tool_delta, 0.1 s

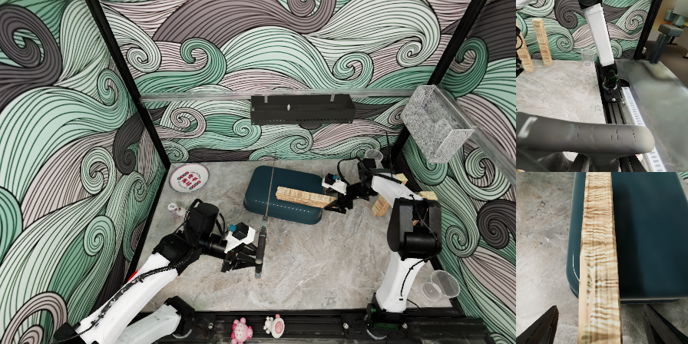R 254 782 550, -69 70 20, 27 -1 96, 81. L -19 633 256, 94 29 -18, -15 -12 -98, 27. Camera 897, -2 74 67, 100 3 0

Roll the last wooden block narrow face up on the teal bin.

R497500510501499500499 L500500500500500500473
